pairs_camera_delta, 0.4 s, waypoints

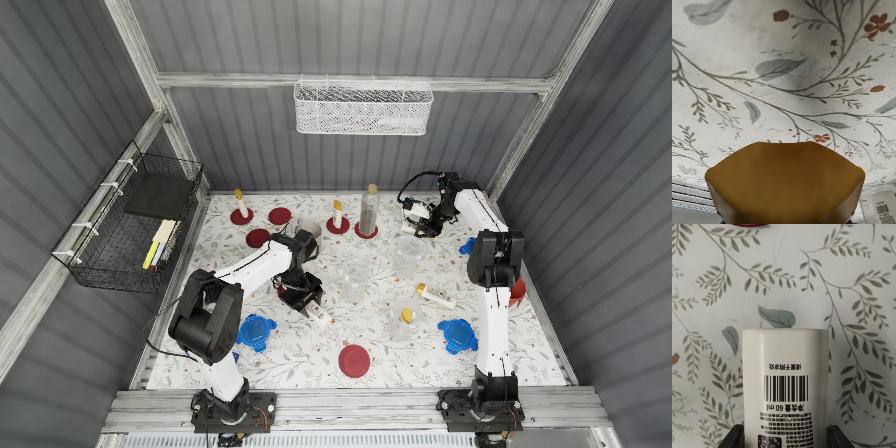R 289 22 1060, -38 46 80, 40 -70 59, 41. L -69 236 855, 29 76 58, 69 -59 42, 41. Camera 893, 1 -63 -78

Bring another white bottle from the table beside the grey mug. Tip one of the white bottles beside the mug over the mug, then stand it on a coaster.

R: position x=-66 y=-47 z=-143 rotation rx=+9.6 ry=-2.0 rz=-0.2 grip=-11 | L: position x=-1 y=-145 z=-6 rotation rx=+7.0 ry=+13.6 rz=-15.8 grip=-12
